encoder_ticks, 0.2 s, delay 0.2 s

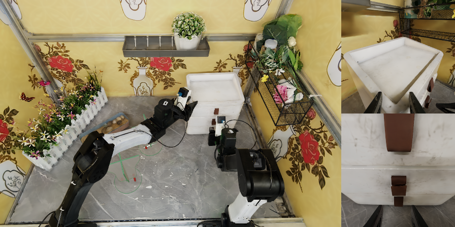R joints -2 95 28 45 -4 -1, 422 -305 105, 93 5 -37, 5 -100 0, 40. L joints -47 132 103 26 0 0, 475 -185 251, 69 -72 -5, -72 -70 -1, 35. Camera -138 -71 894, 64 -2 -76, -2 -100 1
2029,3133,2372,2564,2005,2040,40,1518,3548,3216,2343,2049,2054,35

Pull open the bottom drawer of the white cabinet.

2029,3164,2420,2550,2006,2040,40,1519,3556,3209,2298,2051,2048,35
